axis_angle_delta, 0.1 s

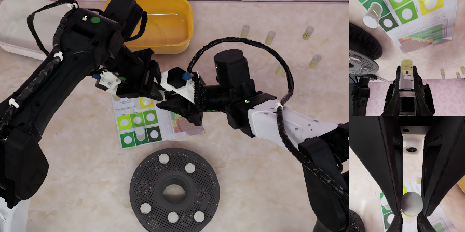R 374 1 115, 14 90 -40, 99 -15 0, 19. L 377 10 155, -12 -57 -81, 98 -20 0, 22. Camera 20 -6 877, 38 -2 -92, -1 -100 2

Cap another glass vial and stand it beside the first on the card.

right position: 0.2 -0.1 0.1; rotation: 0.68 0.20 -0.70 0.1; gripper: 0.0
left position: -0.1 -0.2 -0.4; rotation: -0.03 0.69 -0.72 0.5; gripper: 0.0
